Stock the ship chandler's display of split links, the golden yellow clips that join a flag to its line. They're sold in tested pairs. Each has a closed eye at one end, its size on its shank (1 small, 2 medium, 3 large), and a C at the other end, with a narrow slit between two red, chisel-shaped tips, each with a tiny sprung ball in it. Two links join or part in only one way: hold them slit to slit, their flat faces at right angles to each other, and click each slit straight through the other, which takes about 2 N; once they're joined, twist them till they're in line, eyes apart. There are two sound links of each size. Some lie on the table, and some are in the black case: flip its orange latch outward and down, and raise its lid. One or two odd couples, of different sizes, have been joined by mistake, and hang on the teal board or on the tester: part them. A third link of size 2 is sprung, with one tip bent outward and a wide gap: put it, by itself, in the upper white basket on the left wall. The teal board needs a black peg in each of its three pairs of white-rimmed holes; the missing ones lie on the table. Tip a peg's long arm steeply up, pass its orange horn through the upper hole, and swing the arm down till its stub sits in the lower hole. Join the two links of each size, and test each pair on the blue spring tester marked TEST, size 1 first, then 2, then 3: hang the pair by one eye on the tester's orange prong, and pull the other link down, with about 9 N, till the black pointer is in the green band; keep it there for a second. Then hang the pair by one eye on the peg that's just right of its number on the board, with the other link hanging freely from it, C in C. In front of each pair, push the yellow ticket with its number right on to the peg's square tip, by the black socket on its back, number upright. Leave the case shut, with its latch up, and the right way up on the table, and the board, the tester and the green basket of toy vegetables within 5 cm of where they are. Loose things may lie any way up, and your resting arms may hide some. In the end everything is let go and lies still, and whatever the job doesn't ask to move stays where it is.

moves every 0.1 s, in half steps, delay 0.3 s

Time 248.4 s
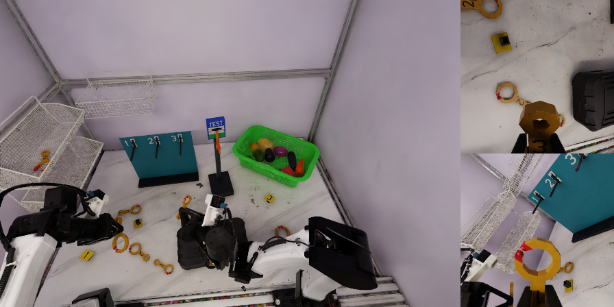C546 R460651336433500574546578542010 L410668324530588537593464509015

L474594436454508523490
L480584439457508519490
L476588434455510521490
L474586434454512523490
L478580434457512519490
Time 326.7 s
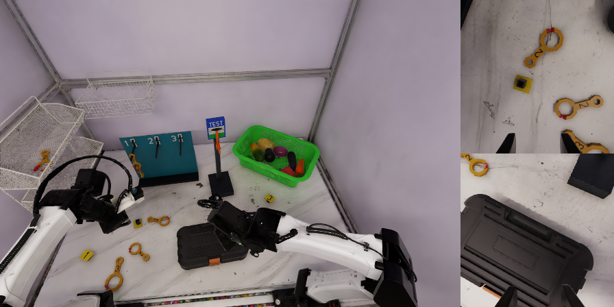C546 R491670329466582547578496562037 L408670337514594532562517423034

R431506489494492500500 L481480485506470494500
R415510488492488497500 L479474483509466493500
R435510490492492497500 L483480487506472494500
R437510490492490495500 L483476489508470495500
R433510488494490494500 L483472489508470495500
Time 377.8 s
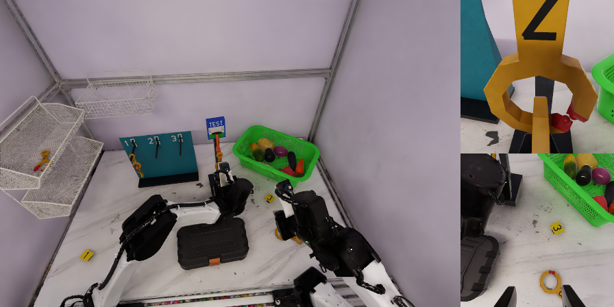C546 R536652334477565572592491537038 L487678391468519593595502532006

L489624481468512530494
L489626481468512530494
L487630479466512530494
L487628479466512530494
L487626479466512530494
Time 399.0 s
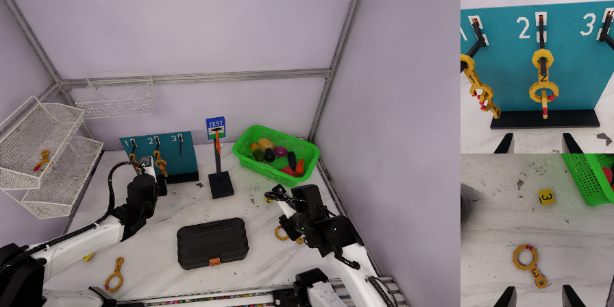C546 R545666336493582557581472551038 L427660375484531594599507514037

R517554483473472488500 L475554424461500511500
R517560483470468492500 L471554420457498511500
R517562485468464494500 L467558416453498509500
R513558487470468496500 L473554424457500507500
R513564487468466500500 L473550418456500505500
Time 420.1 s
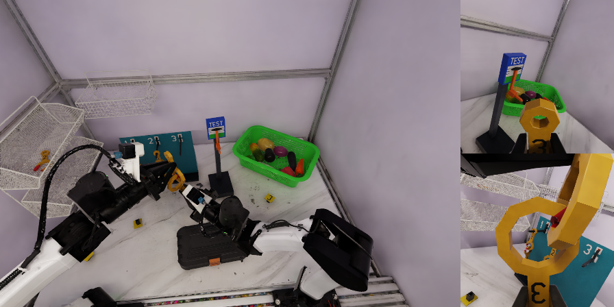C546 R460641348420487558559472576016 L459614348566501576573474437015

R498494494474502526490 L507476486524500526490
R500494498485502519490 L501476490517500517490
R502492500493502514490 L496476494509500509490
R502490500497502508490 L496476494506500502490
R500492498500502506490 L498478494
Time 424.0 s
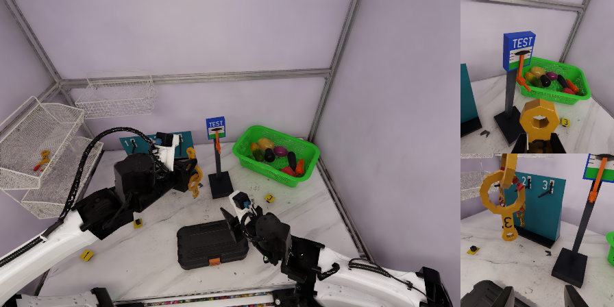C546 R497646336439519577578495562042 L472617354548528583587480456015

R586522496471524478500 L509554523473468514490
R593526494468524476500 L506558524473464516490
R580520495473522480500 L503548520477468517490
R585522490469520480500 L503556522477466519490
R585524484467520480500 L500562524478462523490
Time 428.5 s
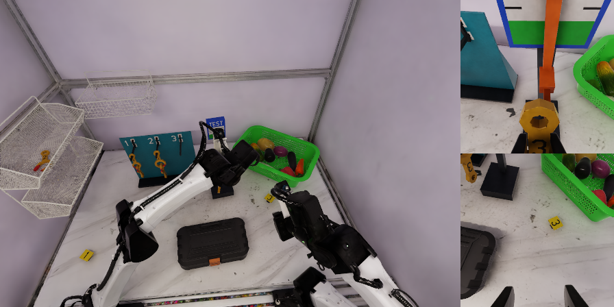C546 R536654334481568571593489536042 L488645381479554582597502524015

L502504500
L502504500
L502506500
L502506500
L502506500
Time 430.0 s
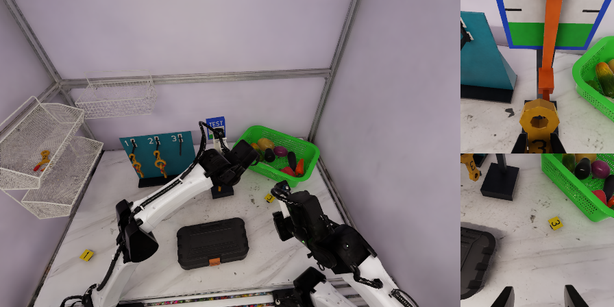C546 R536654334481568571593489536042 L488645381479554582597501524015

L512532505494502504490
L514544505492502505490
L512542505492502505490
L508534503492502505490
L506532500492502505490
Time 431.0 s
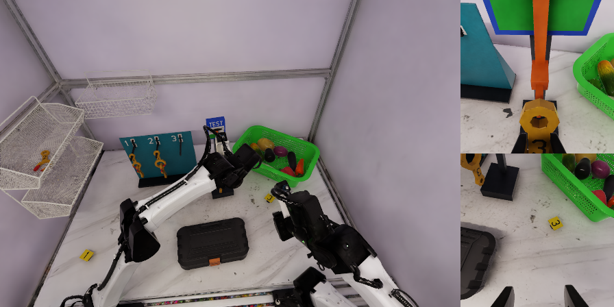C546 R536654334481568571593489536042 L489650382477551583597503525015

L494500524533502512490
L495498522523502512490
L494492526525502512490
L494486530527502512490
L494490528522504507490
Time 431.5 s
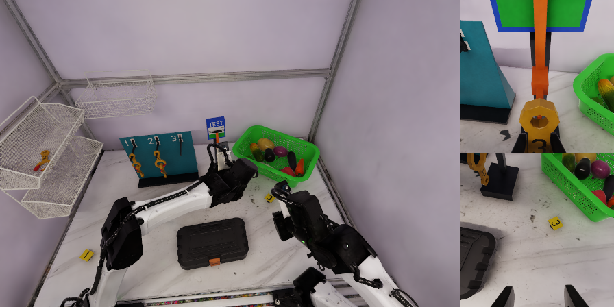C546 R536654334481568571593489536042 L489652384476531592597503525015

L494490524512504505490
L497492522504504502490
L497498520
L499504514498504504490
L501504510
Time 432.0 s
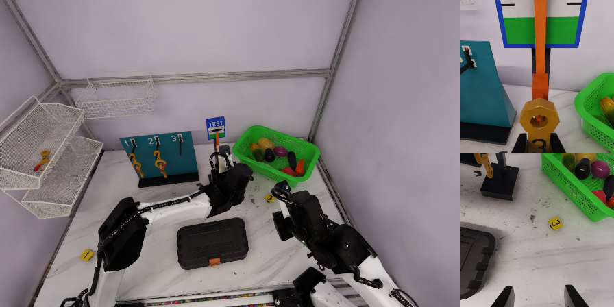C546 R536654334481568571593489536042 L488650386473516595596503526015

L501504508
L504504504
L504504502
L504504500
L504504500
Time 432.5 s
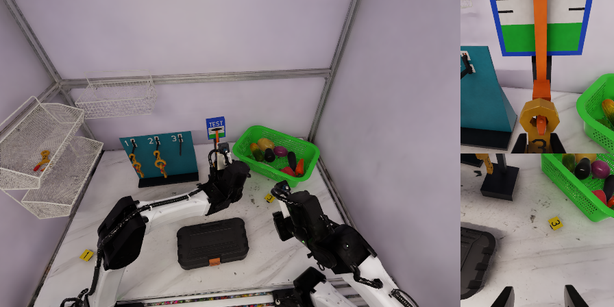C546 R536654334481568571593489536042 L487650388474516595597505526015

L502504500
L502504500
L502504500
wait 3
L500502498500500500531
L500502498500500500531
L500502498500500500525
hold
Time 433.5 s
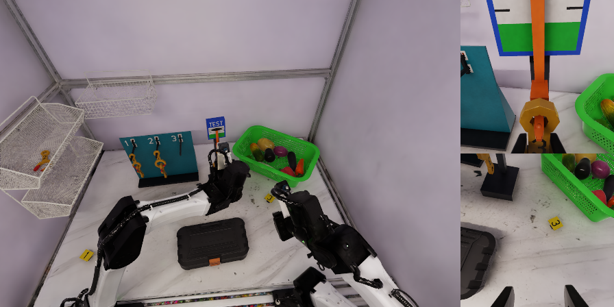C546 R536654334481568571593489536042 L487650389475516595597505525018

L500504498
hold
L505516480498500502500
L512528463496502500500
L506554470494500498500
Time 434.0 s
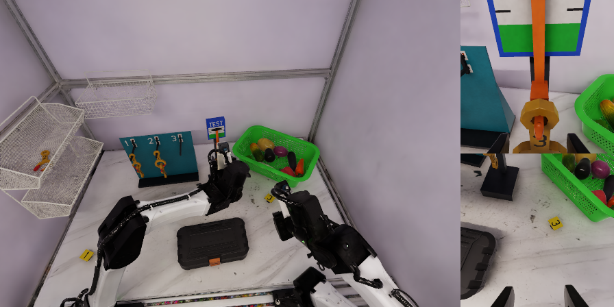C546 R536654334481568571593489536042 L487650389475516596597504525045

L505566480492500493500
L496572494493498491500
L496584504490500493500
L500588506490502493500
L499578510490502493500
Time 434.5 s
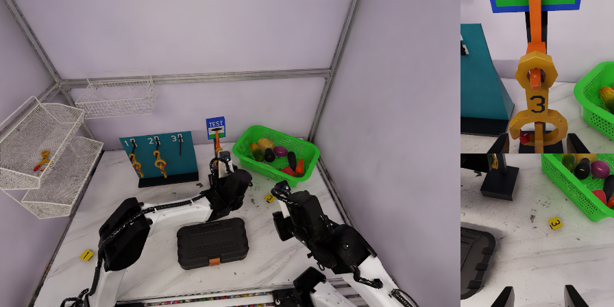C546 R536654334481568571593489536042 L488658385476519595597504524045

L499560514495502492500
L499534512497500490500
L497524516499500492500
L497518520501500492500
L496516524
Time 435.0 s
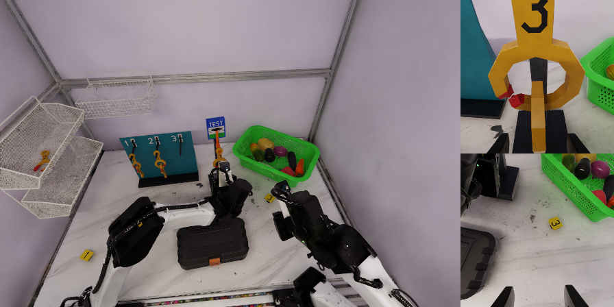C546 R536654334481568571593489536042 L488674385477525594597505523045

L494516524
L497514520
L499510518
L499510518
L499508518498502498500
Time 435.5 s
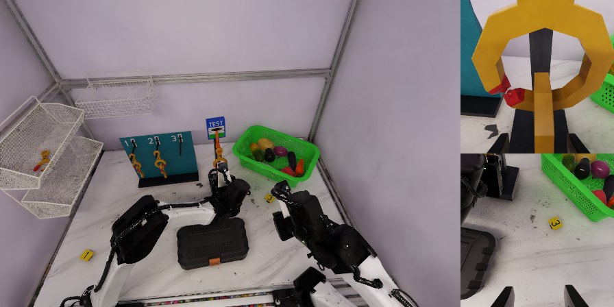C546 R536654334481568571593489536042 L487678388477526594597502523045

L499504514
L501500512
L501496508
L503496508
L501496508
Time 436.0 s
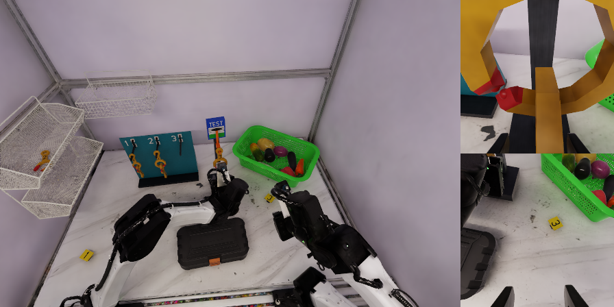C546 R536654334481568571593489536042 L487680390478527594597502523045

L501496508
L502494506
L502492506
L504492504
L502496502
hold
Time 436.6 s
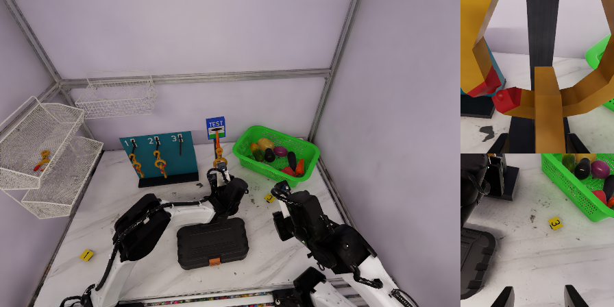C546 R536654334481568571593489536042 L487681391478527594597501522045

hold
hold
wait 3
L500502498500500502460
L500500498500500502460
L500500498500500502475
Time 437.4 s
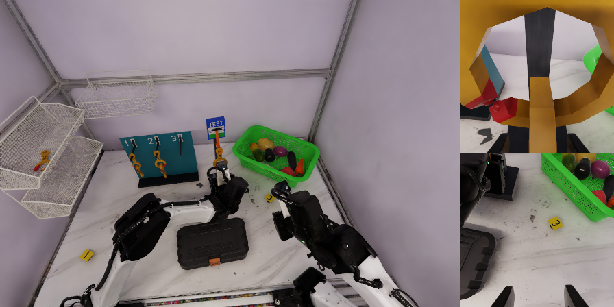C546 R536654334481568571593489536042 L487680391478527594598501522045

L500500500500500500492
L500500498500500500492
L500500498500500500492
L498522496496500504492
L496544494492502505492
L495564490487504509492
L493584486483506513492
L491596483481506515492
L489604481477508517492
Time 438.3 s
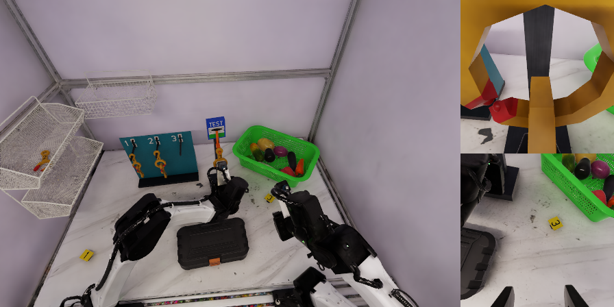C546 R536654334481568571593489536042 L487680391478527594598502522008

L489606479477508519492
L487600479477508519492
L487604477475508520492
L485606477472508522492
L485610477472508522492
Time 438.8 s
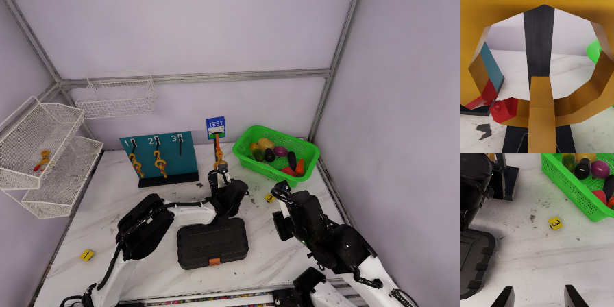C546 R536654334481568571593489536042 L487684391478527594598502522008

L486614475470508524492
L484616475470510524492
L484618473468510526492
L484620473468510526492
L484618473468510526492
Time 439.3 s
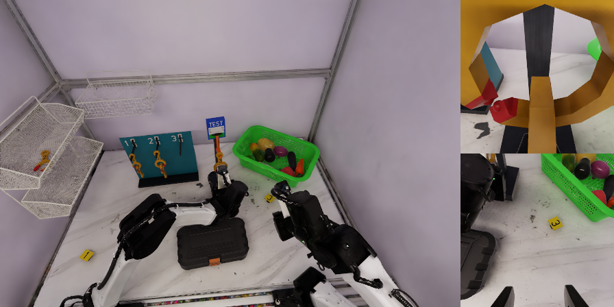C546 R536654334481568571593489536042 L487686391478527594598502522008

L484616473468510526492
L484614471468510526492
L484612471468510526492
L484612471468510526492
L484612471468510526492
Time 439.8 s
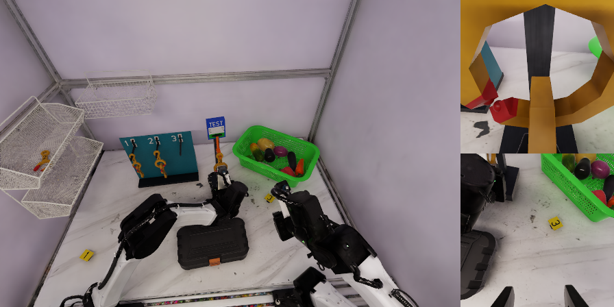C546 R536654334481568571593489536042 L487686391478527594597502522008

L484612473468510526492
L484612473468510526492
L484612471468510526492
L484612471468510526492
L484612473468510526492
L484614473468510526492
L484614471468510526492
L484612471468510526492
L489564481481506517492
L495514492491502507492
L498476496498502502492
L502440500502500496492
L500452496
L498466496
L496482494
L496486494
L498486494
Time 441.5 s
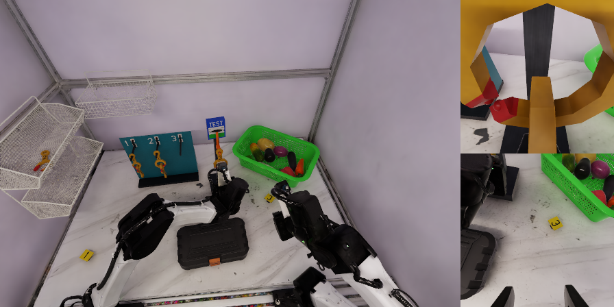C546 R536654334481568571593489536042 L488681392478526594597500523008

L498486494
L498486496
L500488496
L502492498
L504494498
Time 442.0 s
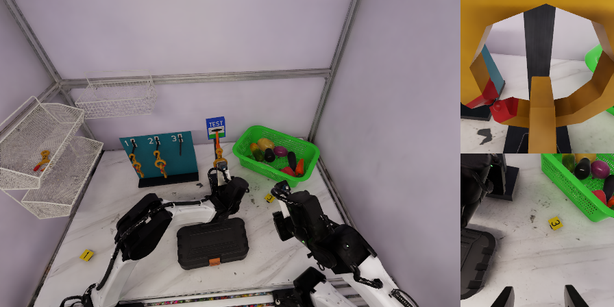C546 R536654334481568571593489536042 L487680392477526594597501523008

L502496500
L502496500
L500496500
L500496500
L500496500
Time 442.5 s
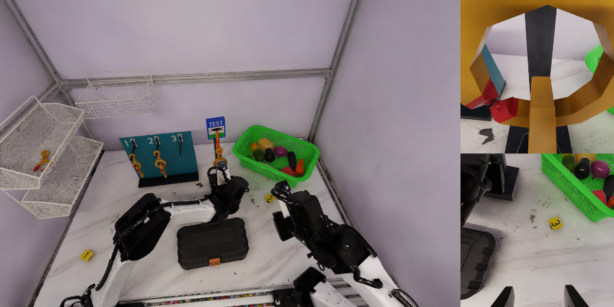C546 R536654334481568571593489536042 L487680391478527594597502523008

L500496500
L500496500
L500496500
L500496500
L500496500
L500496502
L500496502
L500496502
L500496500
L500496500
L500496500500500500538
L500496502500500500538
L500496500500500500527
hold
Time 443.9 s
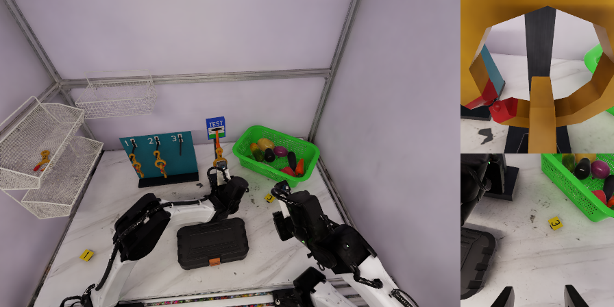C546 R536654334481568571593489536042 L487680391478527594597501522013

hold
hold
L507492482
L514484463500502500500
L513458457506502502500
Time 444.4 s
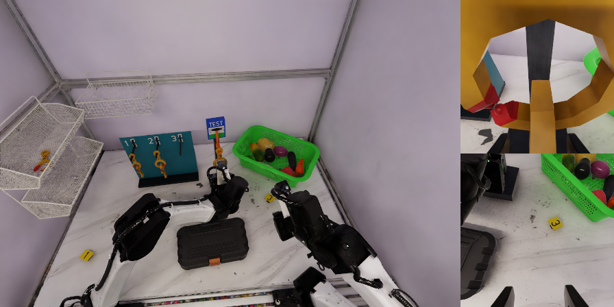C546 R536654334481568571593489536042 L487679391478527594597501522045

L509436454510500507500
L502414466513498509500
L495400478517496511500
L491394481519494513500
L495392482519494513500
L497428486513496513500
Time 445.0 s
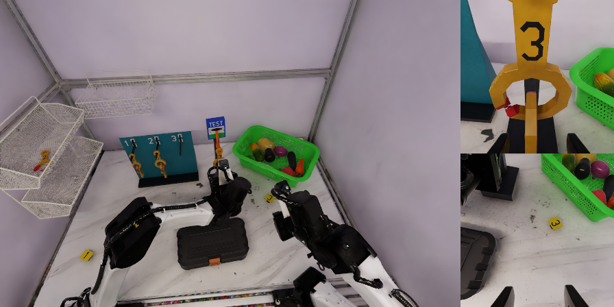C546 R536654334481568571593489536042 L490667385481522596598498520045

L501462490507498511500
L502488496501498508500
L502502498499498508500
L504504498500498506500
L504504498500500506500
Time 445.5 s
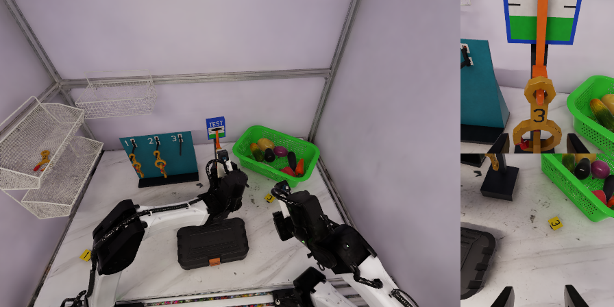C546 R536654334481568571593489536042 L489651383479512597598498522045

L506504498
L506506498
L504506500
L504506500
L502508502
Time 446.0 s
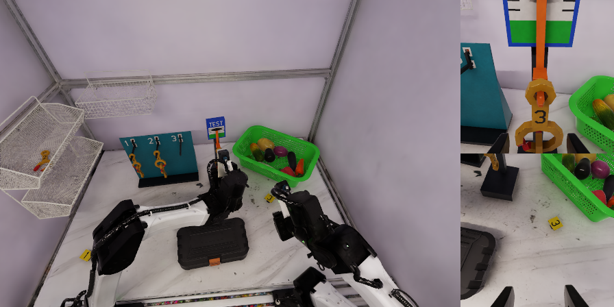C546 R536654334481568571593489536042 L489650383478511597598501522045

L502508502
L502508502
L502508502
L502508502
L502508502
L502508502
L502506502
L502504500
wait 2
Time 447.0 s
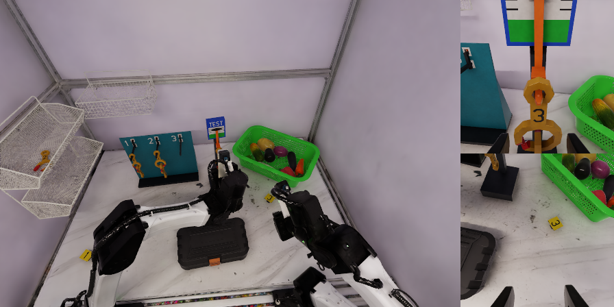C546 R536654334481568571593489536042 L489651383478511597598501522045

hold
L495498514500496500500
L492496524
L488496529498494500500
L484500529498494502500
L482502525496494502500
L484506523496496504500
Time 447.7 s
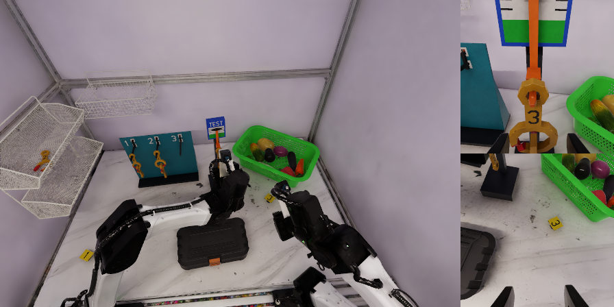C546 R536654334481568571593489536042 L490650384478510597598500522045

L487508521
L488508523
L488510525
L491508521
L493506516
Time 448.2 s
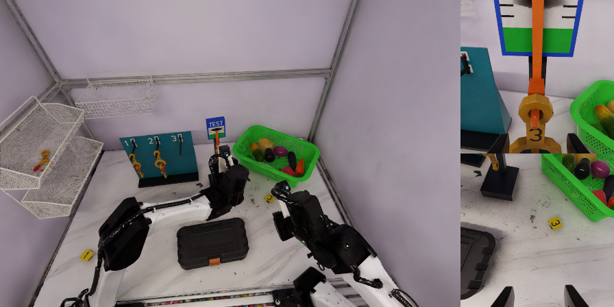C546 R536654334481568571593489536042 L489649387475511596597500525045

L495504510
L495502508
L495504508
L495504508
L495502508
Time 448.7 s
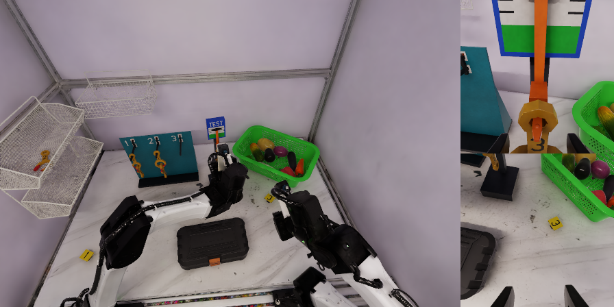C546 R536654334481568571593489536042 L488650389475511596597500526045

L496502506
hold
hold
hold
hold
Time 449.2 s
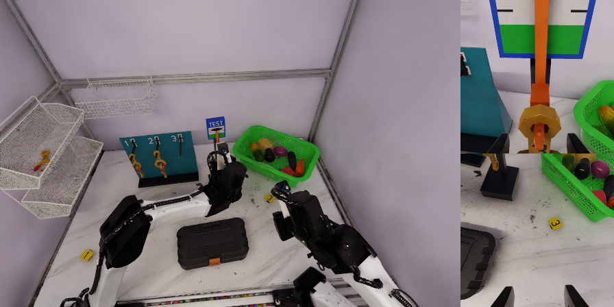C546 R536654334481568571593489536042 L487650390475512596597501525045

hold
L500500500502498498460
L500500500502498498460
L500500500502498498475
L500500500500498498485
L500500500500498498485
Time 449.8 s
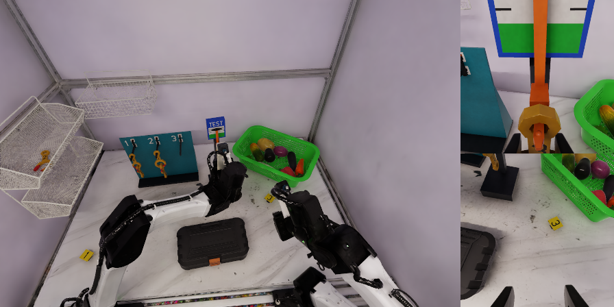C546 R536654334481568571593489536042 L487651390475512596597502525020

L500500498500500500485
L508498476
L515496457500502500490
L516498433
L520498411
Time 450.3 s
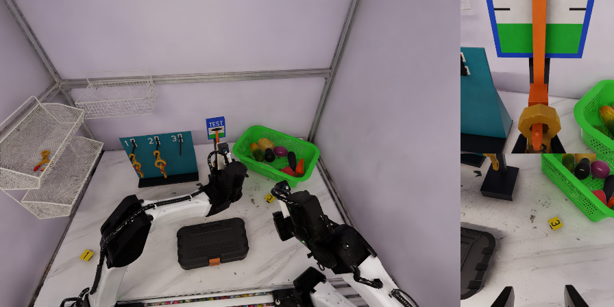C546 R536654334481568571593489536042 L487651391475512596597502525015

L502496412490506499490
L485496419484508499490
L439484456476504494490
L405472484473502488490
L394474499471502486490
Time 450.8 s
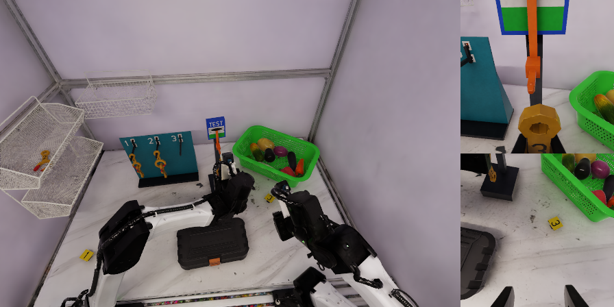C546 R536654334481568571593489536042 L491653380476514596597504523015

L390486503467502488490
L398500499461506489490
L414506492462510492490
L415506488460512491490
L413500488461512489490
